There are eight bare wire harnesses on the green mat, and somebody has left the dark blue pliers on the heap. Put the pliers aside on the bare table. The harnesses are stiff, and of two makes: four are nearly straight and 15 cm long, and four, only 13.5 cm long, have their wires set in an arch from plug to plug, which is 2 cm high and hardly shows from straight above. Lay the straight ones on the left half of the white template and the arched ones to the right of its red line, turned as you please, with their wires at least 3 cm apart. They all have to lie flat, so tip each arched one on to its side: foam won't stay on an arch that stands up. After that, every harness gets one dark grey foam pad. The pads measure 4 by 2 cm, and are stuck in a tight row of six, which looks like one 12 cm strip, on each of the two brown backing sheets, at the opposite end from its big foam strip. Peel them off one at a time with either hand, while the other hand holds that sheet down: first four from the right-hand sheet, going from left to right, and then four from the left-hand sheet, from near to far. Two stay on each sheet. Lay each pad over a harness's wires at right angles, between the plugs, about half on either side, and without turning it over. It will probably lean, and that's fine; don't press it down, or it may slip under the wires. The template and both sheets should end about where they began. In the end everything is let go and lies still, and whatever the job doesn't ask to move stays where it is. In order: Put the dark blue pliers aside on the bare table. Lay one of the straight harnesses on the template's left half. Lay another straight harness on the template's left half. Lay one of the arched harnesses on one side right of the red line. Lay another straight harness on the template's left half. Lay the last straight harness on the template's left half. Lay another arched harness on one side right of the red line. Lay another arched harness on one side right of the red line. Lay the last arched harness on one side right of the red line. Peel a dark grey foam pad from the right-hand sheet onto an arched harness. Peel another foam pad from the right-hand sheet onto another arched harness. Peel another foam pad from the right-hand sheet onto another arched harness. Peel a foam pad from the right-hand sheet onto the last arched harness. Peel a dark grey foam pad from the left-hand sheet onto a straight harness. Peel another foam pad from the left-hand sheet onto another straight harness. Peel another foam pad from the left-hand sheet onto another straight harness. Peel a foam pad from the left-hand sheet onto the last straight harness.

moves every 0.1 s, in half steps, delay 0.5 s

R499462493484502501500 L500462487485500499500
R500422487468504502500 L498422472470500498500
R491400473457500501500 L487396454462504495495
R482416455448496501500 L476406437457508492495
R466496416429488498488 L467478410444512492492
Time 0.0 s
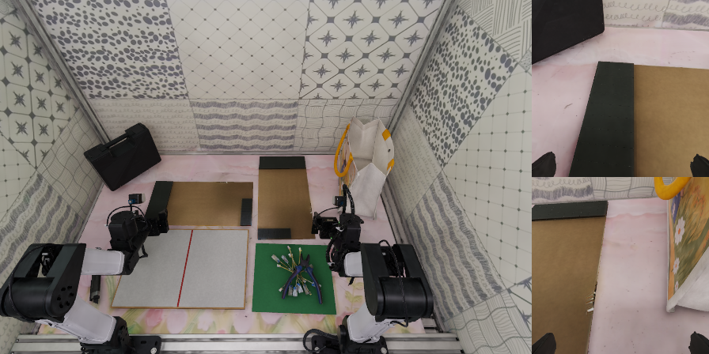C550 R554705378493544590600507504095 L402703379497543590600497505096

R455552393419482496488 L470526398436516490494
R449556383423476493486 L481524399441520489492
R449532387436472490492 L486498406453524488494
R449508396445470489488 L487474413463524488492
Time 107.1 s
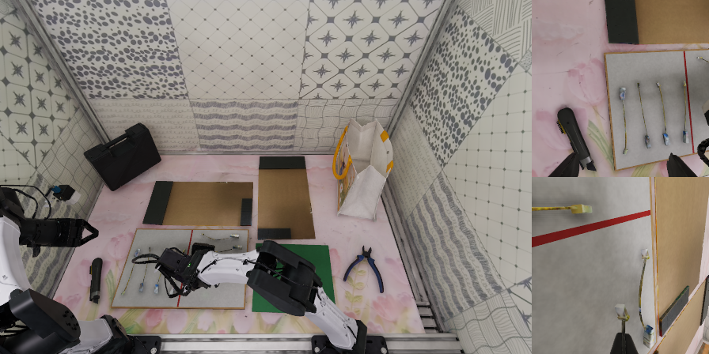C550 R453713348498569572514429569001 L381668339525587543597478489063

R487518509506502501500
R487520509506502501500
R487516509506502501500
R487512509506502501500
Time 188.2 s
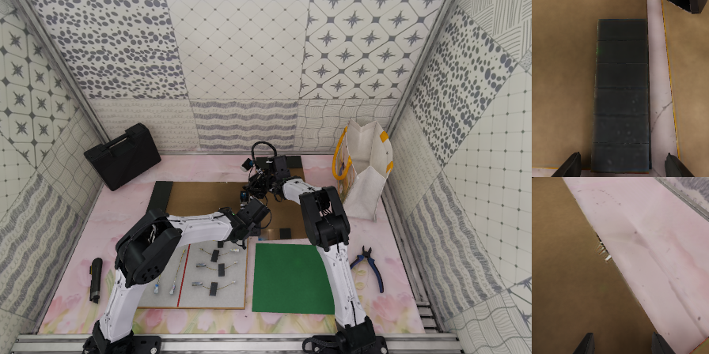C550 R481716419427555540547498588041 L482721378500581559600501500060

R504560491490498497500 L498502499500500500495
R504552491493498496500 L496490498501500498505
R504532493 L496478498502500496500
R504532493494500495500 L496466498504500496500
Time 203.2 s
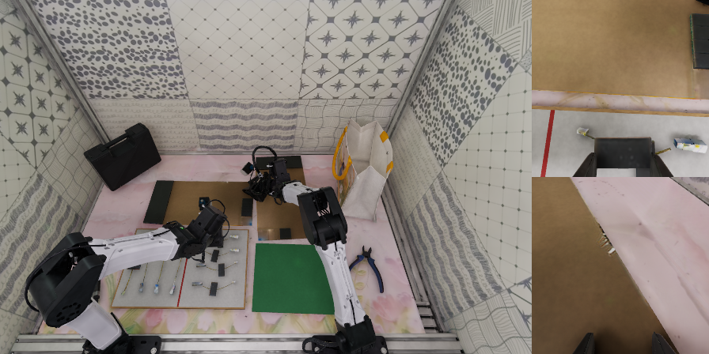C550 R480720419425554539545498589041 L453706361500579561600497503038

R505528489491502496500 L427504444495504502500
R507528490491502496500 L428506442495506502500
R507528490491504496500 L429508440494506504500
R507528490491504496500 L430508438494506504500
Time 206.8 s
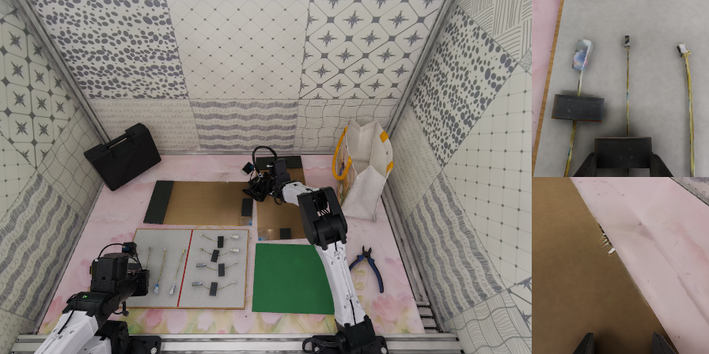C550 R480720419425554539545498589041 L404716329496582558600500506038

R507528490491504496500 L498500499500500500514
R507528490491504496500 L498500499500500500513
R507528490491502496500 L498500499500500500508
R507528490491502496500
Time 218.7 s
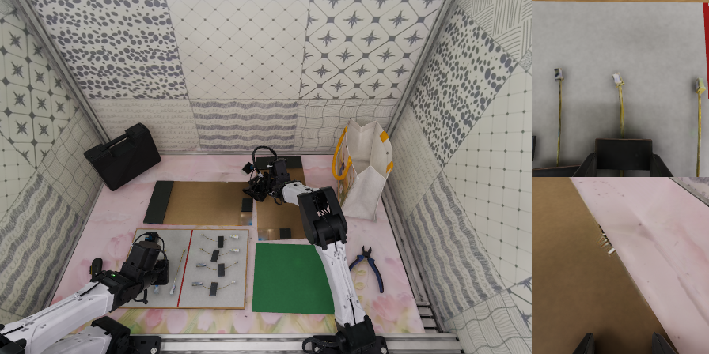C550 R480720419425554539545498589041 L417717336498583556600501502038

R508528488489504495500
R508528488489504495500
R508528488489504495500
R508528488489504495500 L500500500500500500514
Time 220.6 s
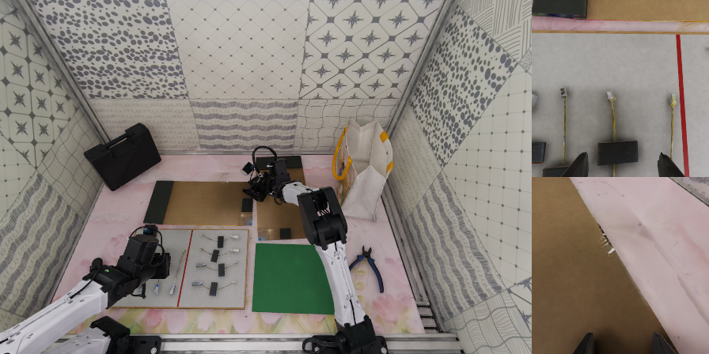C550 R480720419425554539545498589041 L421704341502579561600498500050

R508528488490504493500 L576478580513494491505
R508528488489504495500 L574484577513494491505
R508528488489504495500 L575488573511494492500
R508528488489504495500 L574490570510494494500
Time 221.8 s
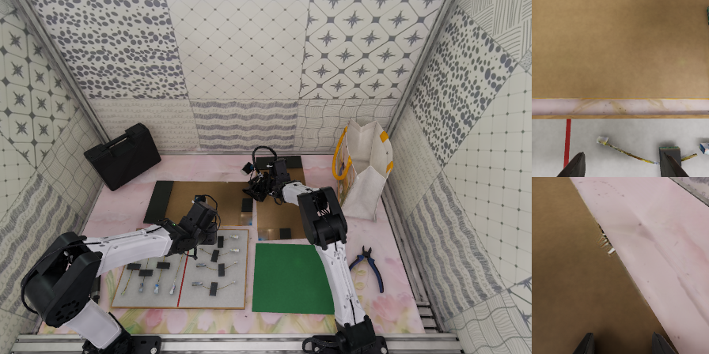C550 R480720419425554539545498589041 L452708367502581559600499498054

R508528488490504493500 L569508554502498501500
R508528488490504493500 L568512552
R508528488489504495500 L565518548
R508528488489504495500 L558524545
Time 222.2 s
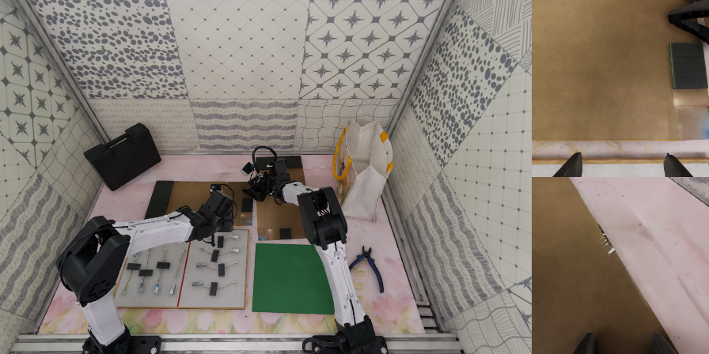C550 R480720419425554539545498589041 L463708377504579561600496498058

R508528488489504495500 L541524529
R508528488489504495500 L524534514495496506500
R508528488490504493500 L513542504492496507500
R508528488490504493500 L508536502493496505500
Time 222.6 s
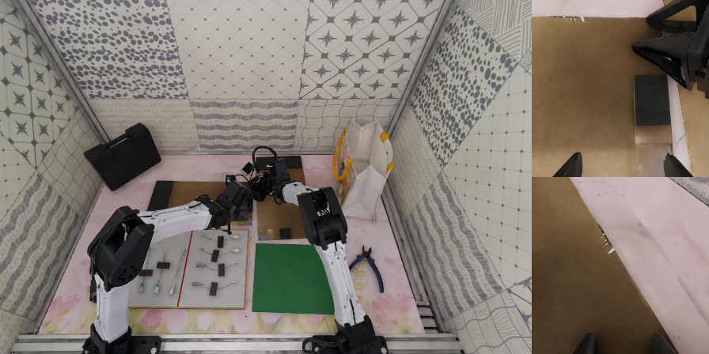C550 R480720419425554539545498589041 L475708388506577563600495497058

R508528488489504495500 L509538500495498506500
R508528488489504495500 L509534500496498504500
R508528488490504493500 L510530503
R508528488489504495500 L510528503496498503500
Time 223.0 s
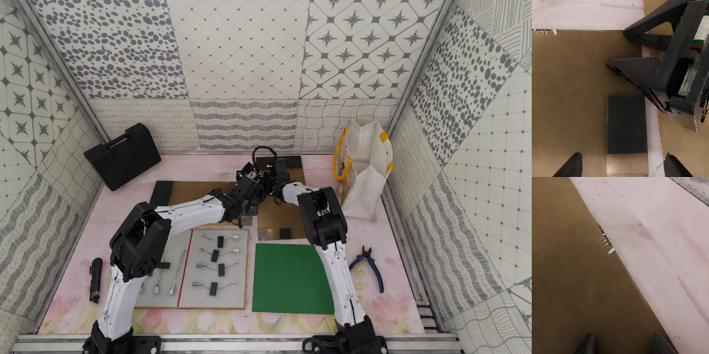C550 R480720419425554539545498589041 L481711392505578562600496497058

R508528488489504495500 L509528500
R508528488489504495500 L510520503
R508528488489504495500 L509522500496498503500
R508528488489504495500 L509524500
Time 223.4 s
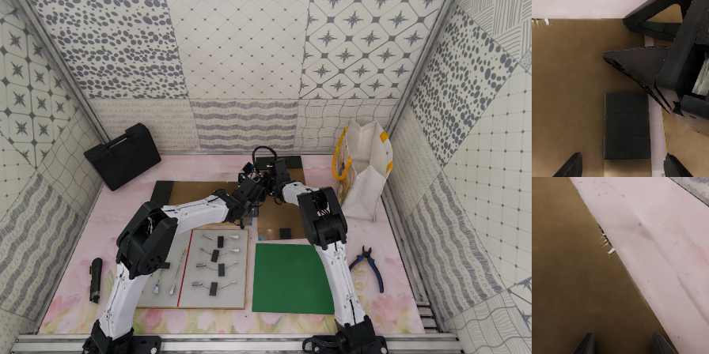C550 R480720419425554539545498589041 L481715393503580560600498498058

R508528488489504495500 L509528500
R508528488490504493500 L507530499496498504500
R508528488489504495500 L507526499
R508528488489504495500 L507520499
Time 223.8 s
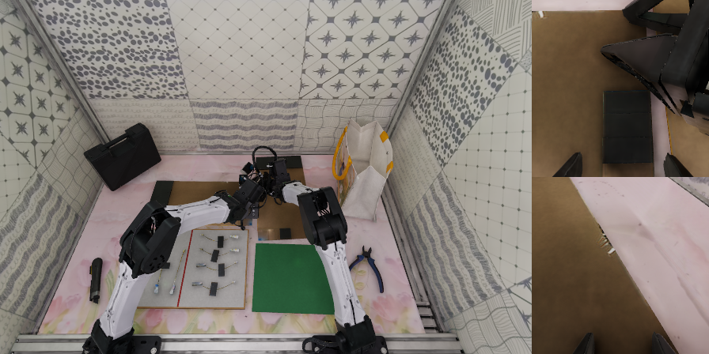C550 R480720419425554539545498589041 L481717393503580560600499498058

R508528488489504495500 L505514498
R508528488489504495500 L505512498
R508528488490504493500 L505512498
R508528488489504495500 L505512498
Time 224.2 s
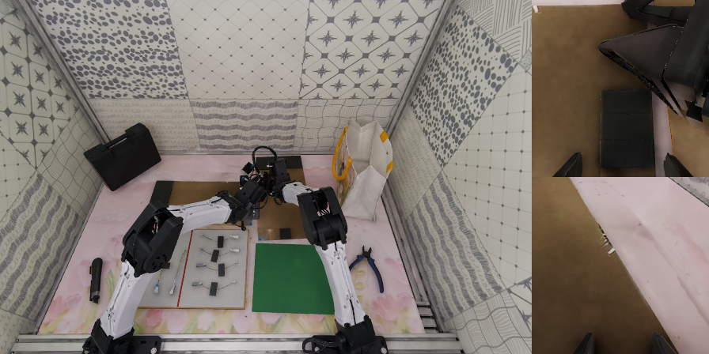C550 R480720419425554539545498589041 L481719393502581559600499498058

R508528488489504495500 L504508497
R508528488489504495500 L501504498
R508528488489504495500
R508528488489504495500
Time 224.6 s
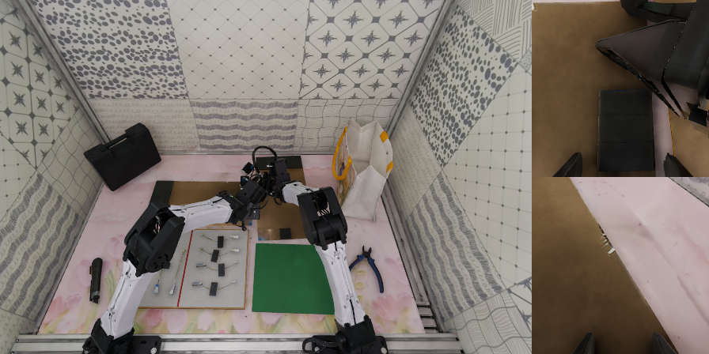C550 R480720419425554539545498589041 L482720393501581558600500498058

R508528488490504493500
R508528488489504495500
R508528488489504495500
R508528488489504495500 L500498500501500498474
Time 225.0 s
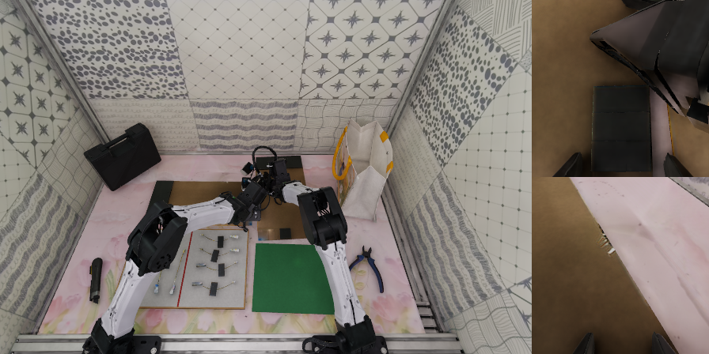C550 R480720419425554539545498589041 L482721392500582558600501498058

R508528488490504493500 L500500500500500500474
R508528488490504493500 L500498500501500498485
R508528488489504495500 L502498501501500498494
R508528488489504495500 L500500500501500498494
R508528488489502495500 L500500500501500498494
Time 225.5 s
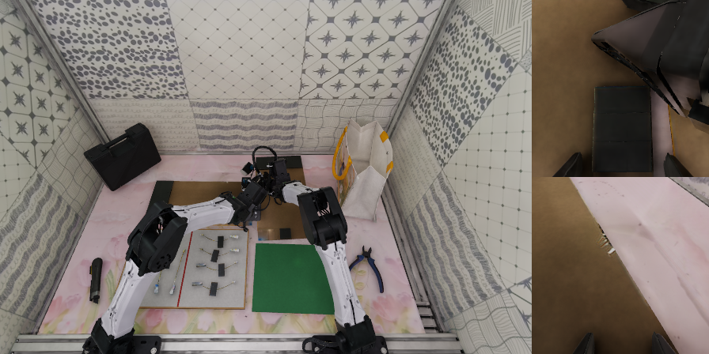C550 R480720419425554539545498589041 L482721393500582558600501499047

R506528487489504495500 L500488500502500496504
R506528487489504495500 L500476500504500496500
R508528488490504493500 L500464500505500494500
R508528488490504493500 L500454500508500493500
R508528488489504495500 L496418489512500490500
R508528488489504495500 L492384480516500486500
R508528488490504493500 L475386461513502487500
R508528488490504493500 L465406449512502490500
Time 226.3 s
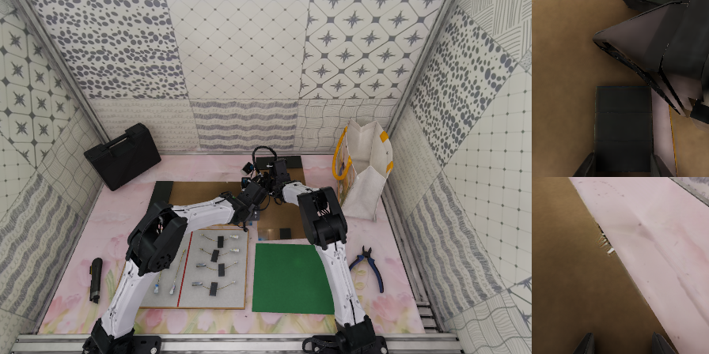C550 R480720419425554539545498589041 L482721393500581558600501499038

R508528488489504495500 L454446439507502495500
R508528488489504495500 L450476435503504499500
R508528488489504495500 L448486434
R506528487489504495500 L449480437503504499500
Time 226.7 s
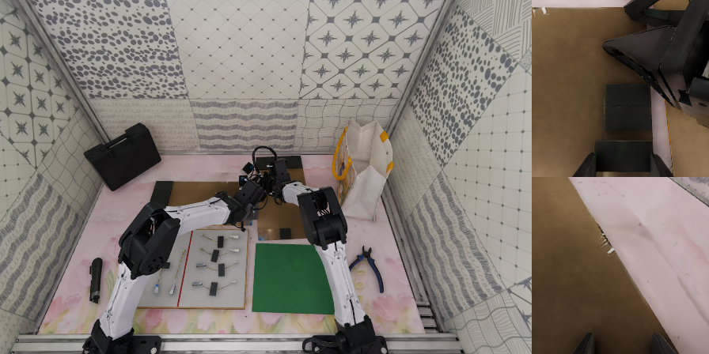C550 R480720419425554539545498589041 L480711390504579562600497499038

R508528488489504495500 L454472439504504496500
R508528488490504493500 L456470440504504496500
R508528488490504493500 L452476438504506497500
R508528488489504495500 L452482436503506499500
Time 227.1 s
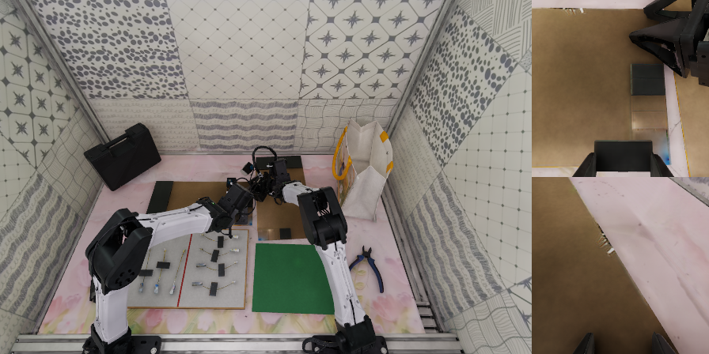C550 R480720419425554539545498589041 L471708379504579561600497498038

R508528488489504495500 L450486435501506498500
R508528488490504493500 L450486435500506500500
R508528488490504493500 L452488434500508500500
R508528488489504495500 L450490430499508502500
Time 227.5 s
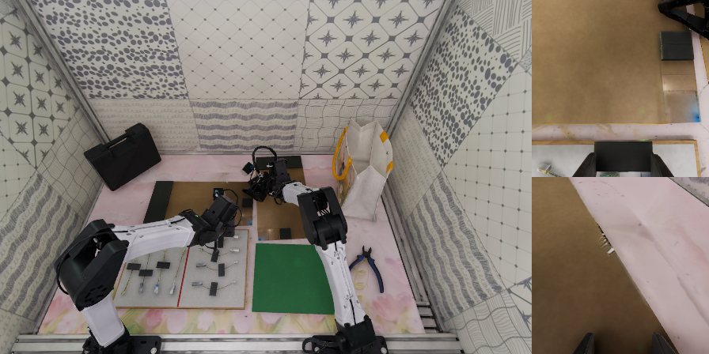C550 R480720419425554539545498589041 L462706368504579561600497498038

R508528488489504495500 L447496427498508504500
R506528487490504493500 L443500425496508504500
R508528488489504495500 L442502424496508504500
R508528488489504495500 L440506423495508506500
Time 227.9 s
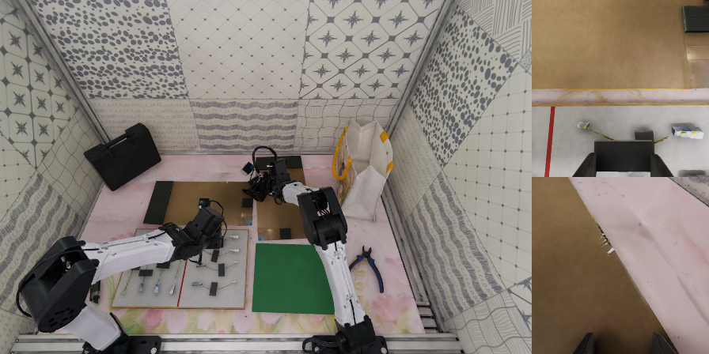C550 R480720419425554539545498589041 L453705358504579561600497497038

R508528488490504493500 L441508421495508506500
R508528488490504493500 L441510421492508507500
R508528488489504495500 L440518423491508509500
R508528488489504495500 L443526427491508509500
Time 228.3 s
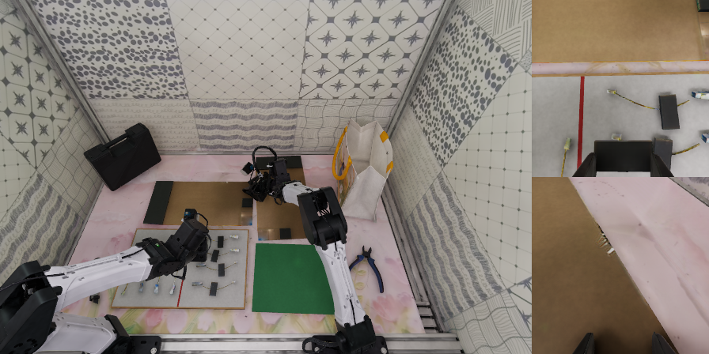C550 R480720419425554539545498589041 L444703348505579561600497496038

R508528488490504493500 L455530442490508511500
R508528488489504495500 L471536459491506509500
R508528488489504495500 L484540474492506507500
R508528488490504493500 L487544480495506506500
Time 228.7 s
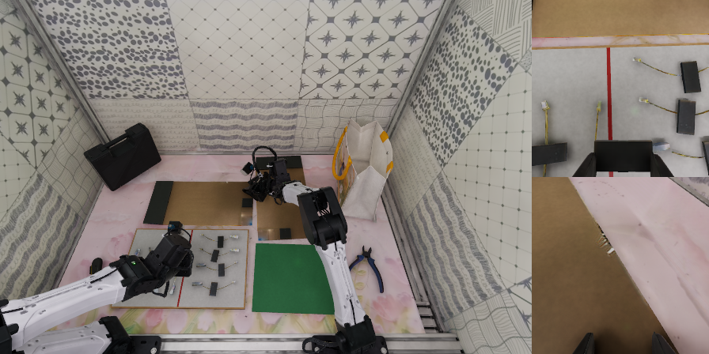C550 R480720419425554539545498589041 L437703338506579561600496494038

R508528488490504493500 L494540486496506503500
R506528487489504495500 L501526494
R506528487489504495500 L504518497
R508528488489504495500 L504516500
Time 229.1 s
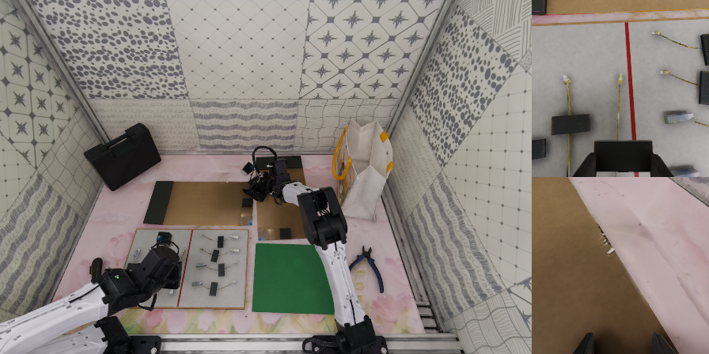C550 R480720419425554539545498589041 L430707331505580559600499493038

R508528488490504493500 L503518499
R508528488490504493500 L502520496
R508528488489504495500 L504518497
R508528488489504495500 L502518496
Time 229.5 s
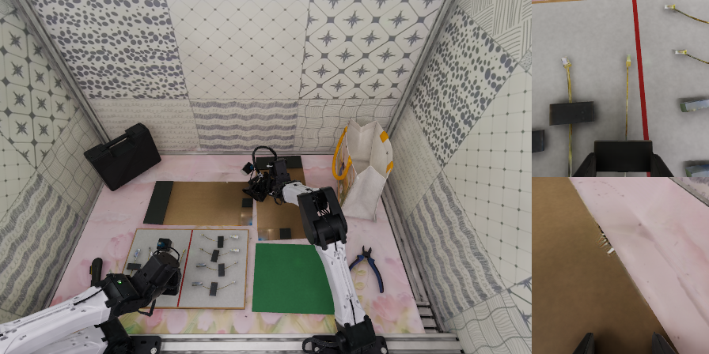C550 R480720419425554539545498589041 L429711329504581558600500493038

R508528488490504493500 L504516497
R508528488490504493500 L502516496
R508528488489504495500 L502512496
R508528488489504495500 L501508498
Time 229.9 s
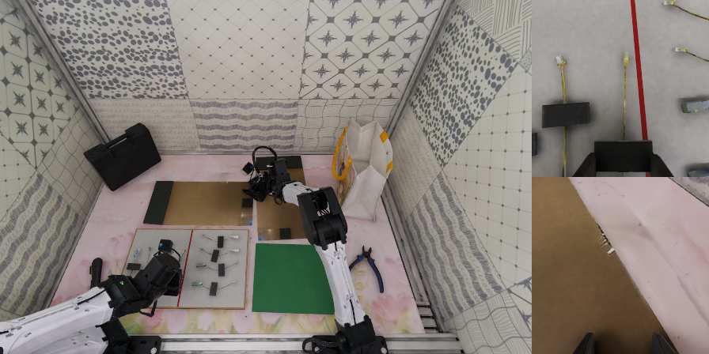C550 R480720419425554539545498589041 L429713329505581558600500492038

R508528488490504493500 L502506496
R508528488490504493500 L502506496
R508528488489504495500 L500506496
R508528488489504495500 L500506496
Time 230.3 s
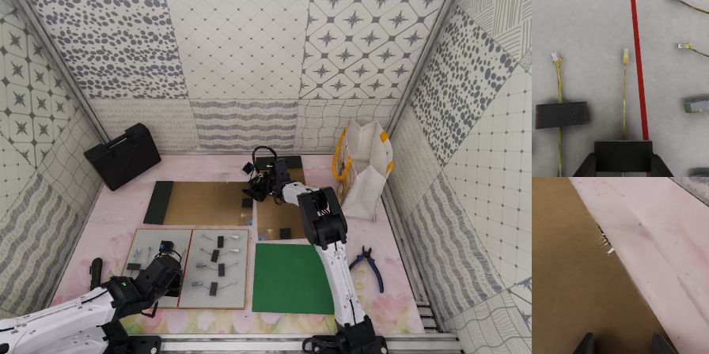C550 R480720419425554539545498589041 L430715329505581558600500492038

R506528487489504495500 L498506495
R508528488490504493500 L499504497
R508528488490504493500
R506528487489504495500
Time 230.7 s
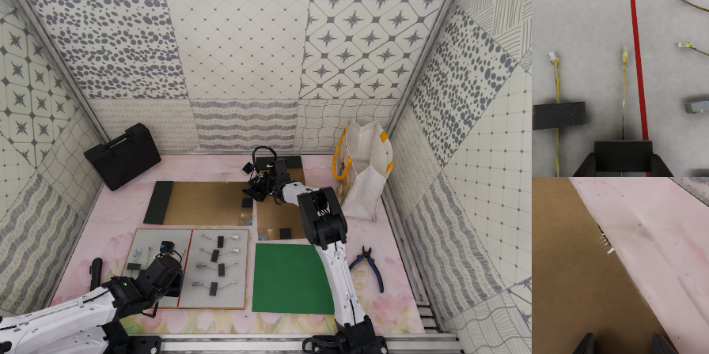C550 R480720419425554539545498589041 L430716329505581558600500492038

R508528488489504495500
R508528488489504495500
R508528488489504495500
R508528488489504495500
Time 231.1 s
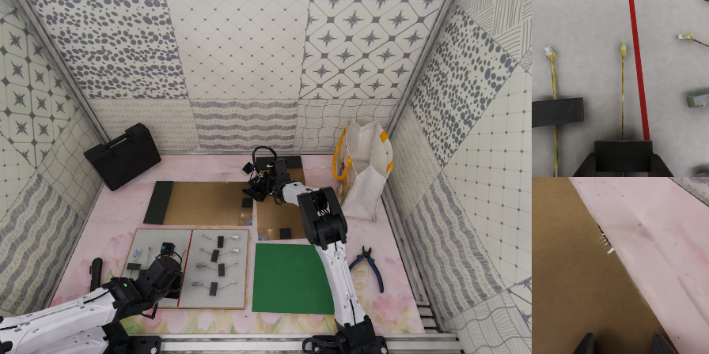C550 R480720419425554539545498589041 L430717329506582557599500490038

R508528488490504493500
R506514492490504493500 L500500500500498500514
R504498497489504495500 L500500500500498500512
R502480496494504495500 L500482500500498500508
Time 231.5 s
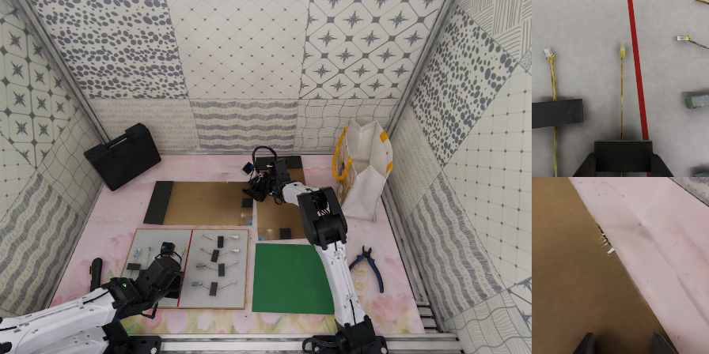C550 R480720419425554539545498589041 L430716329506581558599500490038

R504466496497502496500 L498464499
R503432495504502500500 L501428503497500501500
R503396495510502503500 L504396509495500502500
R503350495517502506500 L508380515482500505500
R500354500519500507500 L498424504479500507500
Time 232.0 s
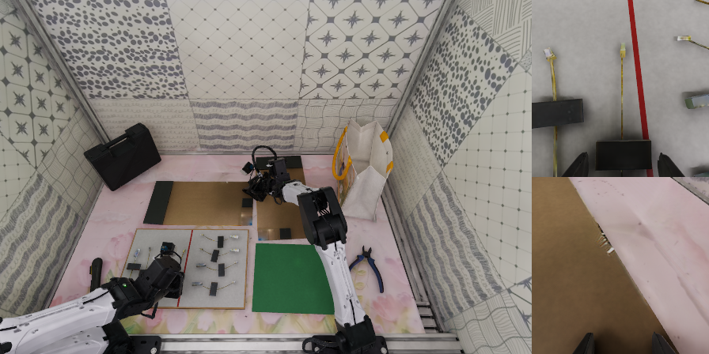C550 R480720419426555538545499589041 L430716329506582558599500490050

R491356509523498512500 L491472491479502510500
R488318516534496517500 L491478487469504514500
R487330513532496516500 L493480487472504511500
R487336513531496518500 L500468500485502504500
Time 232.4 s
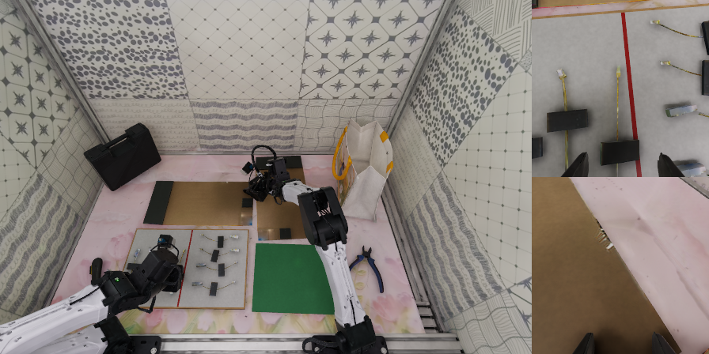C550 R482720417429559538547500588041 L432701332508580559599497491050

R486352515530496517500 L499490488490504502500
R485370513526496515500 L496486489487504505500
R485380513524496514500 L502470501486502502500
R485380513524496514500 L505458507486502502500
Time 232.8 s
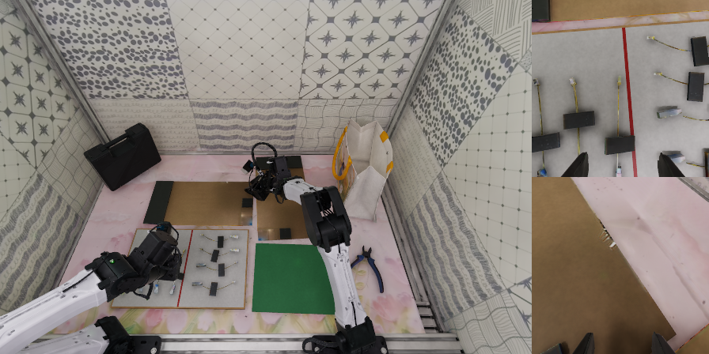C550 R483715416430559539548499588041 L432694334504586550600500492050

R486382511524496514500 L506462505486502502500
R486396511522496513500 L503472499485504504500
R487422507516496512500 L500480496487502505500
R490460502507496508500 L500482496487502503500
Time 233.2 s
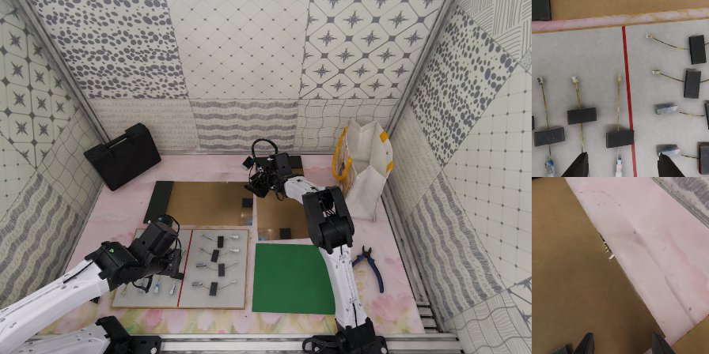C550 R483711417429558541548497588041 L432692334504589546600500491050

R496492500 L500480496489502504500
R498506499 L501480498489502504500
R499506502 L501480498490502502500
R499508502 L499486497492502503500
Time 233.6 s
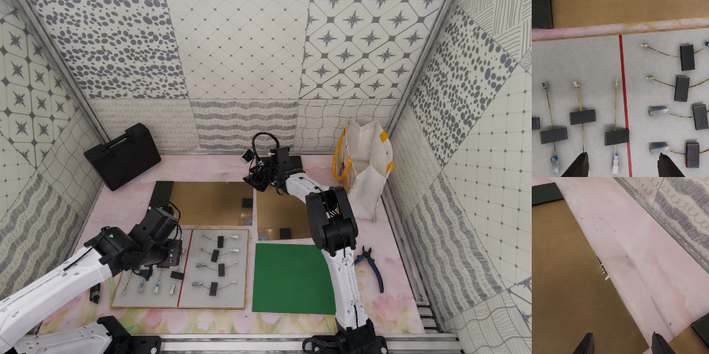C550 R482697418426550546548490587041 L433687336504591542600499491050

R499508502 L498492495493502501500
R500510500 L498494495495502502500
R501512498 L500496496
R501514498 L499494497
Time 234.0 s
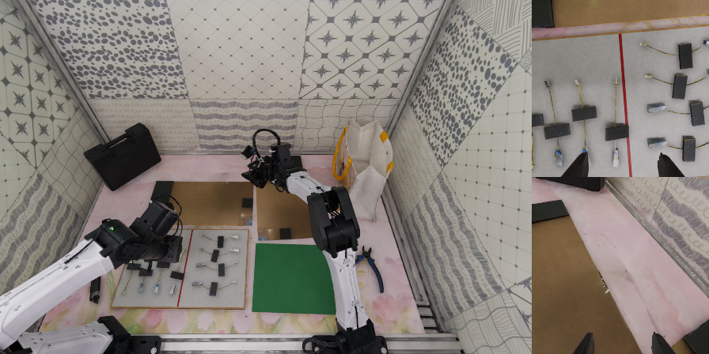C550 R481695418425548545547490588041 L434684336504592539600499491050

R501514498 L501494498
R501512498 L501494498
R500512500 L501496498
R500510500
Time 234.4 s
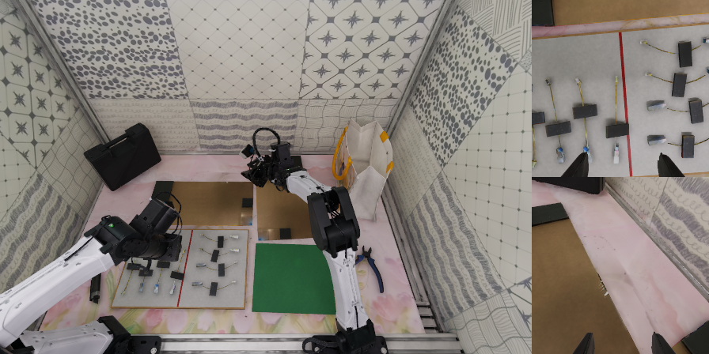C550 R481694419425548546547490588041 L433684336504592538600499491050

R500510500
R500510500
R500508500
R500504500
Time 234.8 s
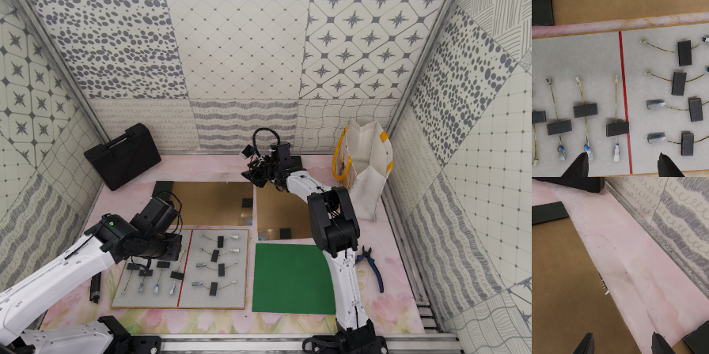C550 R481695418425548545547491588041 L433683336504593537600500491050

hold
hold
hold
hold
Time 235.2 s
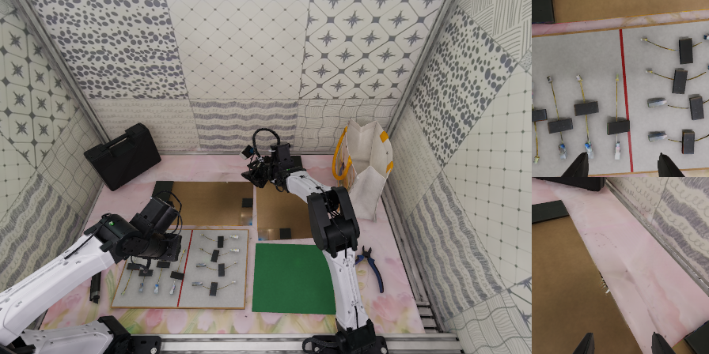C550 R481696418425549545547491588041 L433683336503593536600500491050

hold
hold
hold
hold
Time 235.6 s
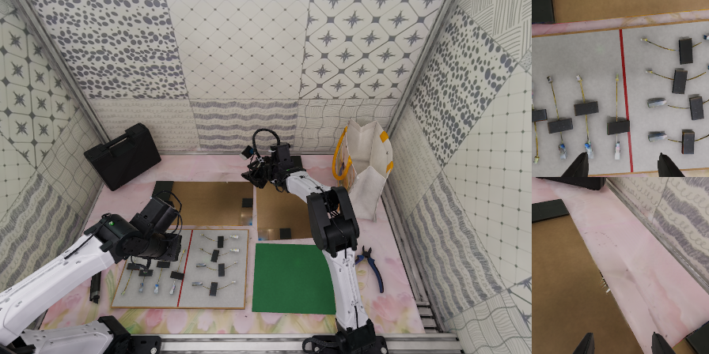C550 R481696418425549545547491588041 L433683336503593536600500491050

hold
hold
hold
hold
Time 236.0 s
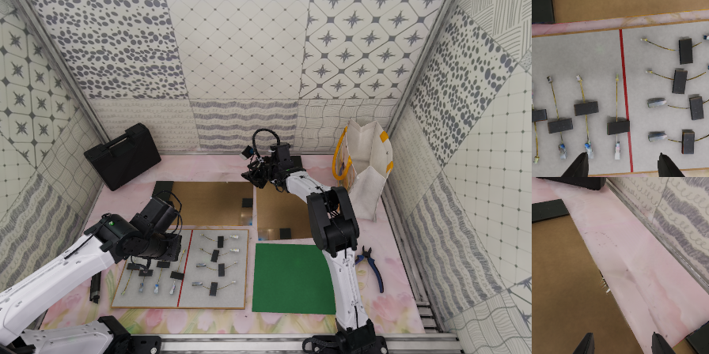C550 R481696418425549545547491588041 L433683336503593536600500491050

hold
hold
hold
hold
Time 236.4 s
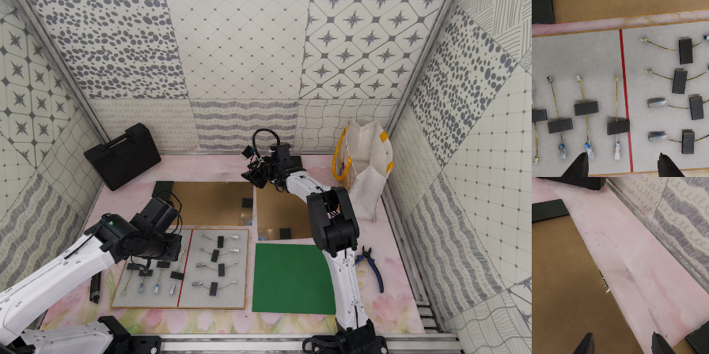C550 R481696418425549545547491588041 L433683336503593536600500491050

done
